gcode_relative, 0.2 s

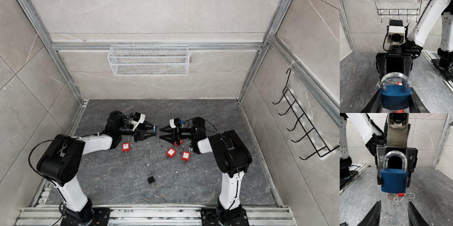R 334 -25 187, -1 100 1, 100 1 2, 35. L 332 13 215, -2 -100 -6, -100 2 3, 38. Camera -120 -65 880, 65 0 -76, 0 -100 0

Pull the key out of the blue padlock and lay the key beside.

T1 G91 G1 X0.0 Y0.0 Z0.0 A-0.1 B0.4 C0.1 S36.5
T2 G91 G1 X0.0 Y0.0 Z0.0 A0.0 B0.0 C0.0 S0.0
